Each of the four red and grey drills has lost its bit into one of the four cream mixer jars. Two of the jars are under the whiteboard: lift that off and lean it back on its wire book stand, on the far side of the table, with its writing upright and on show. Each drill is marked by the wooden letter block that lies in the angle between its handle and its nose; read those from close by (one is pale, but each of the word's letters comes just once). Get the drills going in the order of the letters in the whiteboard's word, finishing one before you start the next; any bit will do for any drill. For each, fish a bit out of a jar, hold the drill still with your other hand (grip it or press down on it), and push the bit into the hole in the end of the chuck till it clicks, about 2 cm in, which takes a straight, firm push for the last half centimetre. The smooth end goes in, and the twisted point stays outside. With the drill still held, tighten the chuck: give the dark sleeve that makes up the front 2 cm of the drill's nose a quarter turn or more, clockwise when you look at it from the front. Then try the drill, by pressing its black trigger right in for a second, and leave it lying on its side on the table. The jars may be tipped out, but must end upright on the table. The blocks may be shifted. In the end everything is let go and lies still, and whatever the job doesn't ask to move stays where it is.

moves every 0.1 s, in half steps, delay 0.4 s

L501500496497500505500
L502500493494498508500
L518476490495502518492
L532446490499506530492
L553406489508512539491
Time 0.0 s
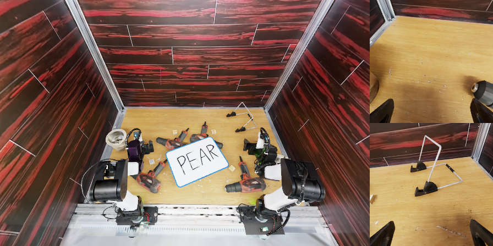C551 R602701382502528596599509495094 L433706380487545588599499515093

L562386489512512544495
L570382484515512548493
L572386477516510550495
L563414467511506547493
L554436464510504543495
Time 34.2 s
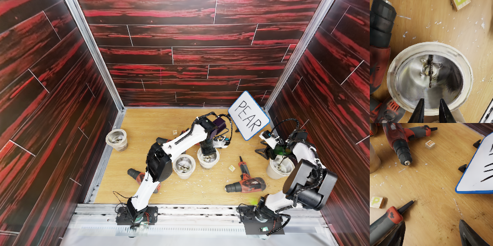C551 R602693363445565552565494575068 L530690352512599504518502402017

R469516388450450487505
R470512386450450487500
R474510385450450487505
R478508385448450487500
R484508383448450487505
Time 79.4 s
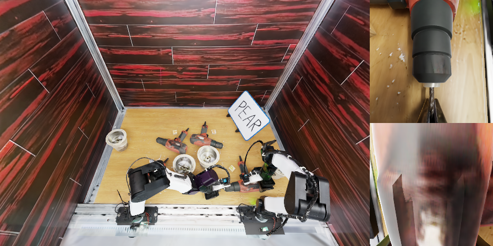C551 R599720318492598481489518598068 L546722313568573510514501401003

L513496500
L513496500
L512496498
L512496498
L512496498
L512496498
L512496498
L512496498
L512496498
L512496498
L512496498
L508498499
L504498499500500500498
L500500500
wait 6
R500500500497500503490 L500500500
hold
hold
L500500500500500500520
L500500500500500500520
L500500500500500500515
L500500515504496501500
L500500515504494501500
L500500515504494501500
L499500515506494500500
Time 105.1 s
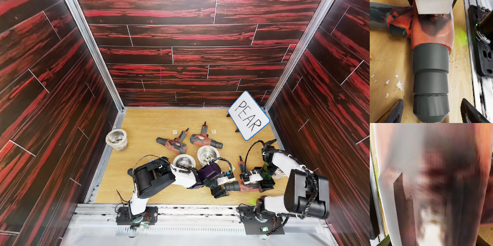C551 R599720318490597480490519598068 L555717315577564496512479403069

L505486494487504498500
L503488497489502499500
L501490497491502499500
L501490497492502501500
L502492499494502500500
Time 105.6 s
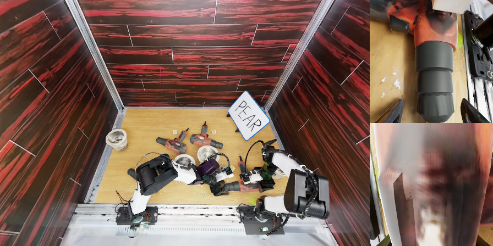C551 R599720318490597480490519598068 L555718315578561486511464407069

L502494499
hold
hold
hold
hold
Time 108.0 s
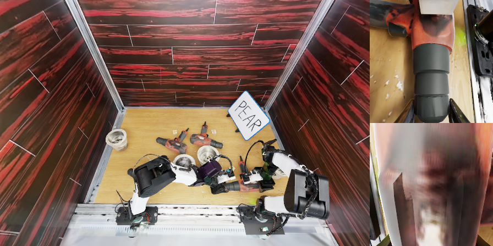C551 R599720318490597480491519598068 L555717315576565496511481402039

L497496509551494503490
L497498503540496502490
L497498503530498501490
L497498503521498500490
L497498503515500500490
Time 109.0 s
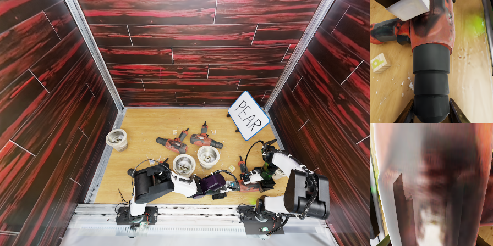C551 R599720318490597480490519598068 L556717315572565525513523404039

hold
hold
hold
hold
R500498500500500500520 L501498497497500499520
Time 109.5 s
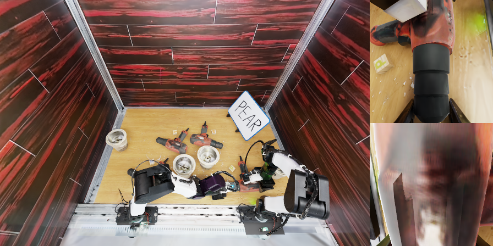C551 R599720318490597480491519598068 L555717315572564528512527405039

R500498500500500500520 L502498499494500500520
R500498500500500500519 L501498497494500500515
hold
R500492494498500501500 L494500495495500504500
R499486490494500502500 L489498493495500504500
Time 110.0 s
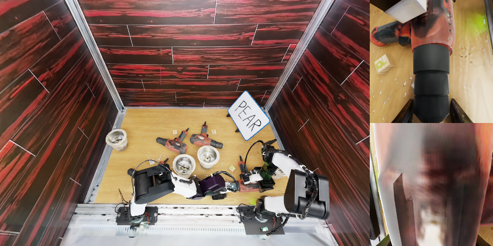C551 R599720318490597480491519598078 L556717316572563528512528405050

R500462494494502500500 L473484488495500506500
R502440499494504500500 L458468482495500504500
R500426513499516496500 L452454482
R496422514500526494500 L457452482497500499500
R490432509499540492500 L471474488
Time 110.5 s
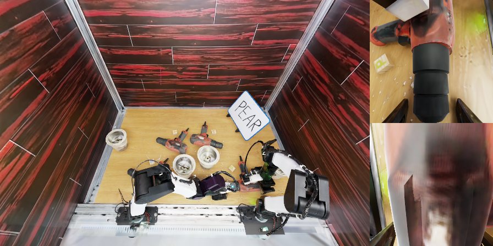C551 R599719317490597478490521597088 L555717315572564528512528405057

R483442507499550490500 L478496490
R481456506499558490500 L485508492495500506500
R482464508499562490500 L487508492495500506500
R483472514501564489496 L489506493
R485478518503566489500 L489504493
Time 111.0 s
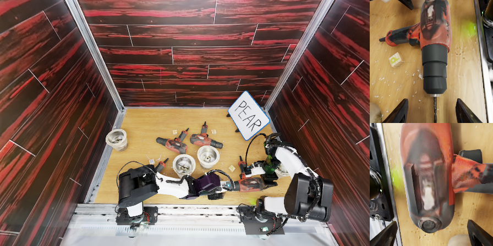C551 R599707321490597480500520598088 L549708314573562528513528405057

R485482519502566487500 L491504492
R486486521502566487500 L492504494
R485486526504566486500 L492502494
R484490528505568488500 L494498495
R483492531505568488500 L497498497
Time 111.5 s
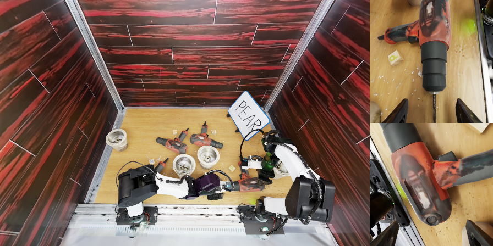C551 R595702323490598482533521592085 L548709314572563528513528405057

R483496533506568487500
R482498537508568485500
R483500539510568484500
R482504543512568484495
R485506545514568483495
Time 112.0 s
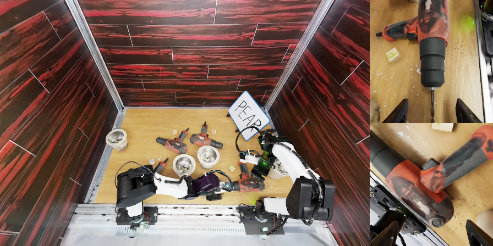C551 R592701325492598484564518575085 L547709313571564527513526404057

R485510545515566482500
R489512543515564482500
R495510537514550485500
R498512532515544487500
R498514528513538488500
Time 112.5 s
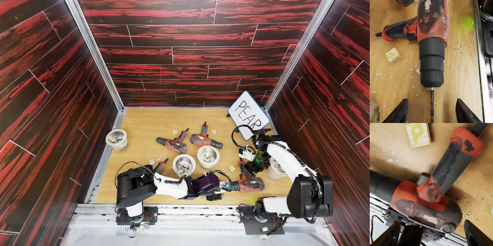C551 R587702327495599486587511548080 L547709313572564527513526404057

R496518527513536488500
R498514526511530488500
R499516523510526491500
R500516519510522491500
R501514516508516491500
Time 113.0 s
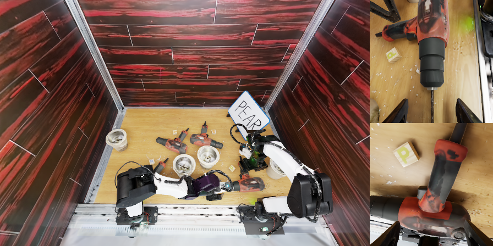C551 R584704330498599490597505524080 L547709313572564527513526404057

R504510518508512491500
R504506520508510493500
R506504519511508494500
R506504519511506494500
R506504519509504495500
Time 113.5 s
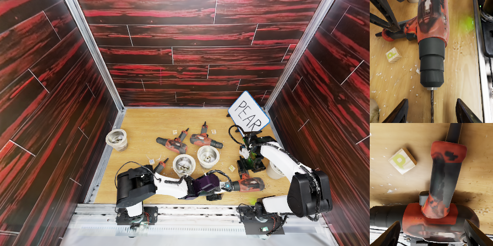C551 R583706330500599490599502514080 L547709313572564527513526404057

R505500517509504495500
R504500511505502496500
R502500508
hold
hold
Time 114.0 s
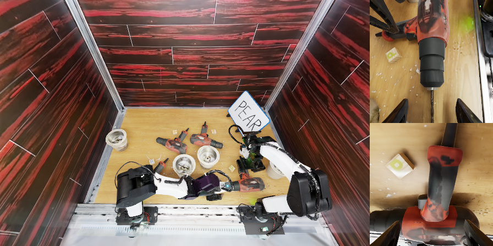C551 R583707332501600491599500511080 L547709313572564527513526404057

hold
hold
R499502503503500501500
R497506505
R497522505
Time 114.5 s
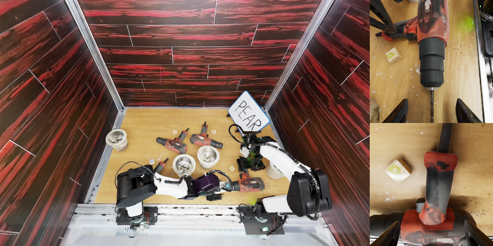C551 R583707333503600494599498510080 L547709313572564527513526404057

R498536501
R501546496
R500546494
R497532499
R499528503
R497526503
R498524501
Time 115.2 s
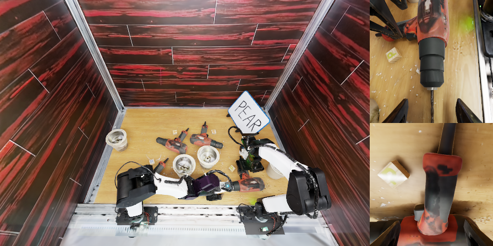C551 R583712333503600493599498510080 L547709313572564527513526404057

R499522498
R499520498500500500500
R499520496
R499516496
R500516494497500499500
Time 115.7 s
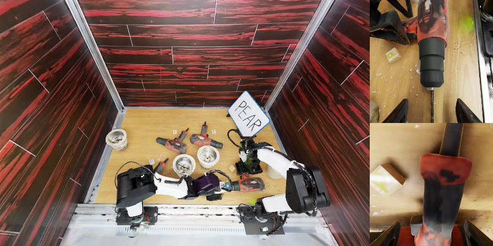C551 R583717332503600494599498510080 L547709313572564527513526404057

R501516491
R501514491
R502510493
R501506496
R501504496
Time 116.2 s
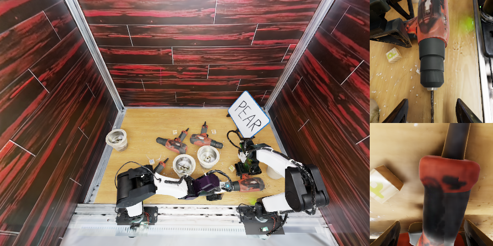C551 R583720332503600494599498510080 L547709313572564527513526404057

R500504494496500501460
R500504494496500501460
R500504494496500501460
R498504494497500503460
R498504494497500503460
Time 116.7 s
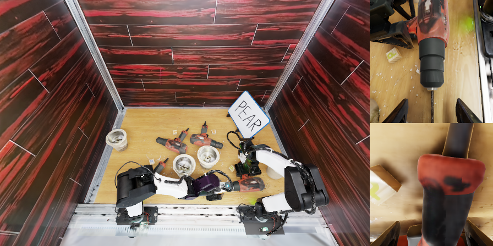C551 R583721332503600494599498510071 L547709313572564527513526404057

R498504494497500503460
R496504495
R496504495
R496504495
R496504495
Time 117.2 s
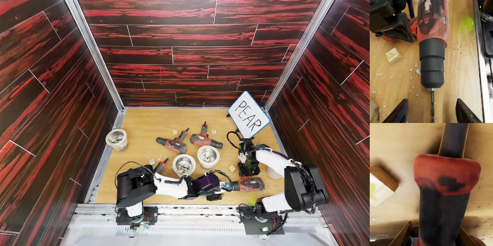C551 R584720332504600494599496510049 L547709313572564527513526404057

R496504495
R496504495
R496504495
R496504495
R496504495
R496504495
R496504495
R496504495
R496504495
R496504495
R496504495
R496504495
R496504495
R496504495
R496504495
R496504495
R496504495
R496504495
R496504495
R496504495
R496504495
R499500496498500501530
R500498500500500500530
R502498499499500498525
R505494503
R508488498499500496500
R508482491497500497500
R507458489494500495500 L497504497499502503500
R505436490494498495500 L494508495499504504500
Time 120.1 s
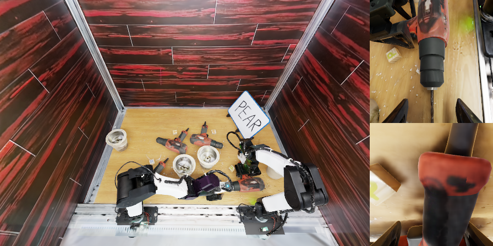C551 R583721331503600493599498510078 L547709313572564527513526404057

R497410503499496498493 L485498499495510512500
R488398508502492499493 L473488502493518519500
R488418502501492497500 L475484502493518517500
R478422497497486499495 L476434529493520511506
R469420495496482499495 L475394546493524504506
R463420501497482499492 L470384558492524502505
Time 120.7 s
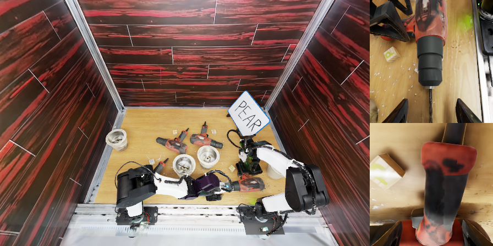C551 R583714331503599490599498511073 L546711312570567525510526404057

R463432503498482501494 L465394555494522502500
R471448495496486499500 L458424539492524507500
R481460492495490497500 L461454517492522509500
R479460494497490499495 L457458522492520507500
R476460497498488501495 L453456532492518502500
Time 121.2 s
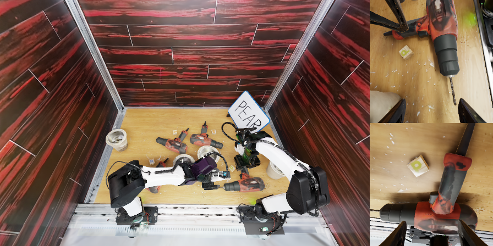C551 R576700334504600491598498522063 L542699323568571517501523403064

R470456499498488501500 L449448550494516500500
R475462500498490501500 L460452540496514499500
R474466498498488501495 L460462534496516499505
R475466495500488500495 L456474533494518502505
R470464497501486502500 L447478544492516502500
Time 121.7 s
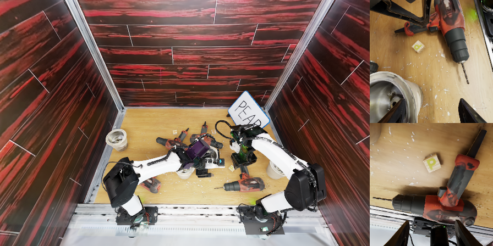C551 R571694334504599489595499530057 L534692333566574510493519402064

R477466499501490502500 L453480538492512502500
R474470498501490502494 L454480534492512502500
R470472497500488500494 L453480532492514502500
R463470495501484502500 L445478545492512502500
R470474497503488501500 L453480536494510500500
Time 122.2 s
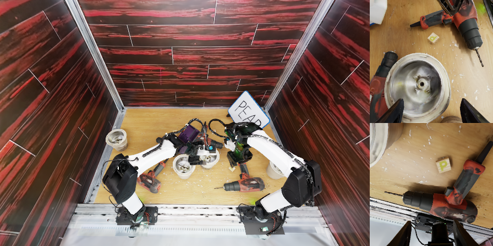C551 R565690334505599489592500538052 L525686346566575508491519402068

R467476496503488501492 L453482532494510502506
R461478496503486501492 L453482530492510502506
R449478497503482501495 L447478544492508502500
R458478499503486501500 L453482536494506502500
R451480499504486501492 L454484534495508504500
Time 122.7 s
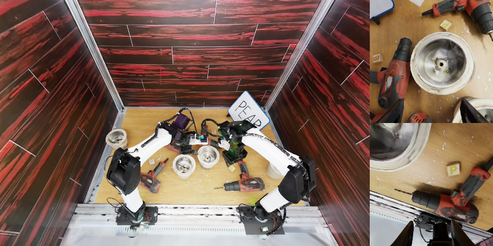C551 R559687334505599489589501546045 L516684358564576506489518402070

R443482499504484501493 L457484535495508506500
R429482500507478502500 L453482549498506507500
R444484501505484503500 L459486536497504505500
R442484504507484502493 L460492527498504507506
R433484509509482503493 L464496526499504511506
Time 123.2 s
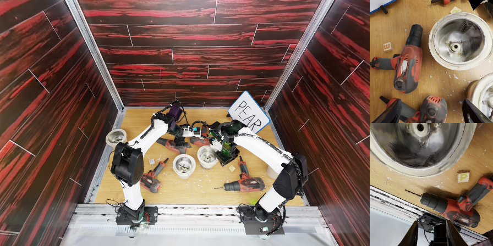C551 R549686334505599490583501556034 L507683369561579506487518403074

R417486510510476505500 L460496540502504514500
R435488508509480503500 L464496532502502512500
R437492512510482505493 L464500526502502512500
R431492516513480506493 L466502519500502515500
R416494518514476510500 L467502527503500516500
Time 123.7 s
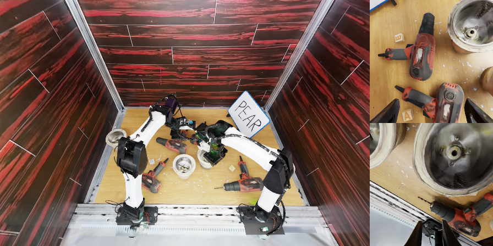C551 R535686334505600492574502567025 L501682380558581509485521403079

R428494517513478508500 L469502522502500514500
R430498518515478508500 L471504520502500514505
R435500519515480508500 L474504517502500512505
R433502519515480508500 L476502518502500512500
R440502517513482508500 L477500514501500510500
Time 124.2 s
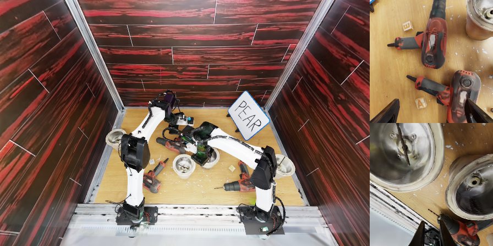C551 R520687334503600495565502576019 L496682389552584514483526405079

R451498518513486508500 L478500509501500508500
R459496515513488506500 L480498504498500507500
R464496513513490506500 L482498504
R468496512510492505500 L484498503
R474496510509492503500 L485498499497500503500
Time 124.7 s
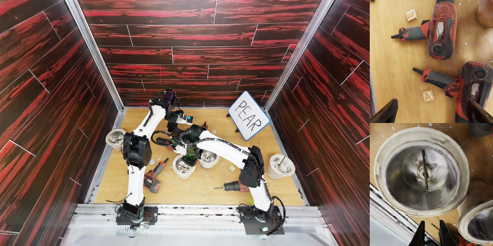C551 R508691336500600498556501583019 L494684394547587517481529406083

R475494512509494503500 L487498498
R476494512509492503500 L487498498
R476496510509492503500 L487496500497498503500
R480492510508494504500 L489498497
R487490511508496504500 L489496497
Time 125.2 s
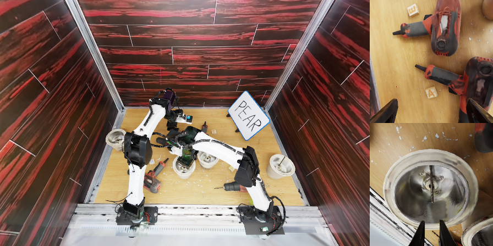C551 R504693336499600500553501585019 L493684396545587519480530407083

R488486510508496504500 L490496495
R490486509508496504500 L492496494
R490486509508496504500 L491496492
R490486509508496504500 L492496494
R492488509508498504500 L492498494
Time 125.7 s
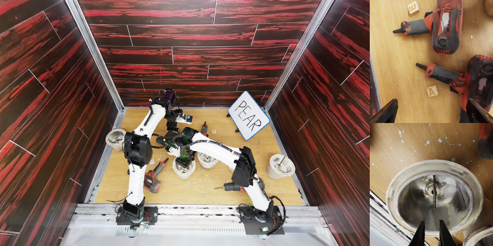C551 R501694336499600500551500586019 L492685397544588520480531407083

R497494505 L496500495
L501502496
hold
hold
hold
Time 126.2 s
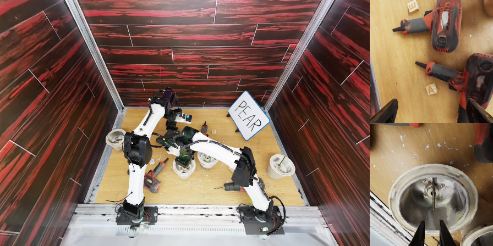C551 R500693337497600502550499587019 L491684396543588519481529406083

hold
R501498497
R501496497
R501494497
R501494497
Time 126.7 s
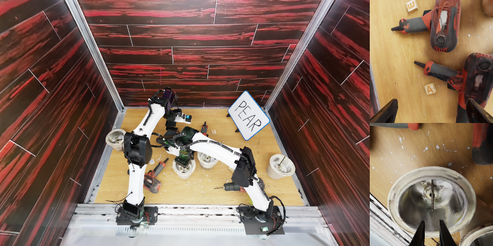C551 R500693338497600504550498587019 L491684396543589518481529406083

R502494499
R500494500
R500494500
R501492502 L497498497499504498495
R501492504499500503500 L492496494497504497495
R500488519495504506500 L467486496496506493492
R499484536494506508500 L441476498493504490495
R495484550494510513500 L417466503496502487491
R498496559490512509500 L411462503495500485493
R499516551489510504500 L425466496496502487500
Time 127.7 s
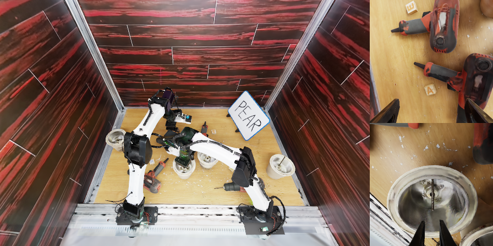C551 R500693337497600504550498587019 L491684395544588517479528406078

R492530553487508504500 L432466492496504487491
R489536558487510506500 L433470488496504489491
R487532559488510508500 L434474485496502489495
R485532570492510513500 L440478481496502495493
R483534577497510516500 L451480478497502499493
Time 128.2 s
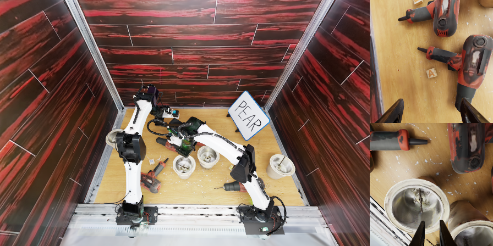C551 R500686348488599505556502583019 L475678399550585518484529406067

R476536583500512521500 L457482476
R476534564499508517500 L472488477
R474526571505510523500 L483486468497504505494
R476520581511512528500 L497484457499506511494
R478518576513512527500 L502484455498506513500
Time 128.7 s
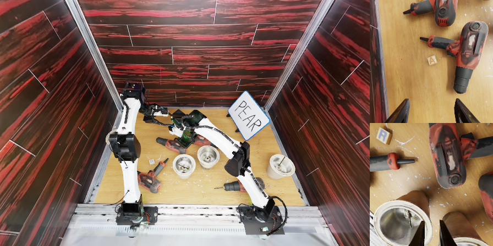C551 R498687361480598506562508578019 L462674399553583519485530406054

R497496570519514534500 L510478440500506519495
R512470563525514540500 L524474431503508522495
R524454549531516545500 L535482418502508525493
R525446551539516549500 L538484423504508526500
R527456540539516549500 L536490428504504526494
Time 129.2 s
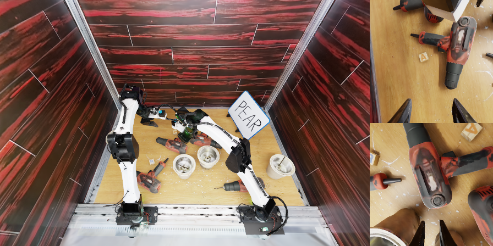C551 R497694372472596510567511574019 L460676394551585514483526405048

R530464535540516546500 L533496433502500527500
R533464530540516546500 L531502433502498527494
R536460528542516545500 L532502435503498528495
R541452523542516545500 L532502435505498528493
R546450519543516543500 L532502435506498525495
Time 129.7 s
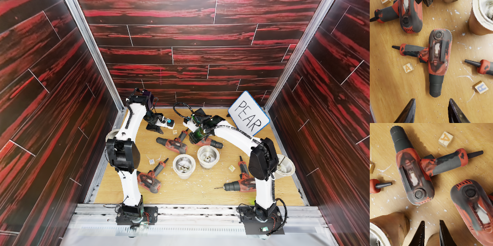C551 R509692374458587527572514568019 L470676379541591507470521407038

R550448513542516541500 L530504436506496525494
R554448510544514540500 L530506436506496525500
R556448505544514539500 L533508439506496525494
R559446502544514539500 L533510439506496525495
R534450508535510531500 L514502460506492519500
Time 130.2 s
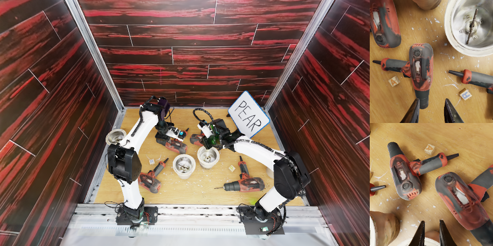C551 R523691372448571547576515563019 L481680365528596503461514409028

R535448506534510529500 L513504460508492518500
R540450502534510529500 L514506458507494517500
R539462496527508525500 L511504463507494515500
R539462498526510523500 L515504462506496513494
R530462501525506519500 L509502470508496512494
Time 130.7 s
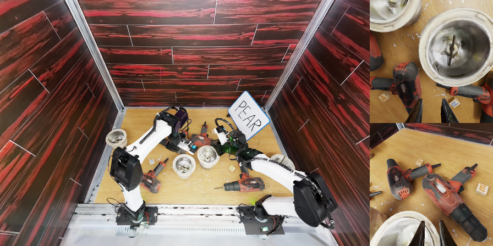C551 R537687368444551565580515558019 L491684352515599500455507411021

R530470497523506518500 L506506473508496512500
R527472500520506517500 L505504475507496510500
R515474501517504514500 L501500483507496508500
R513478502514502512500 L496500487507496508500
R511482503512502511500 L494500489504496507500
